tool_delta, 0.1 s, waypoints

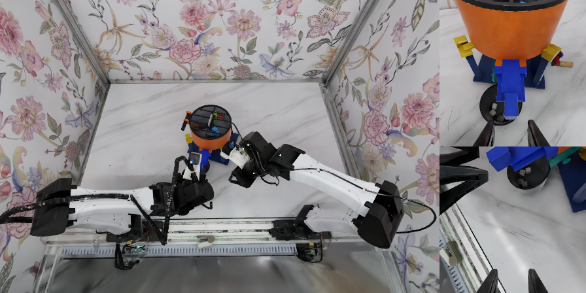R 53 756 313, -54 84 8, 55 28 79, 29. L -72 762 340, 21 50 84, 97 -1 -24, 32. Camera 903, 0 87 50, 100 0 0

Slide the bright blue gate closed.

R500500500501500500501 L500498499503500500501
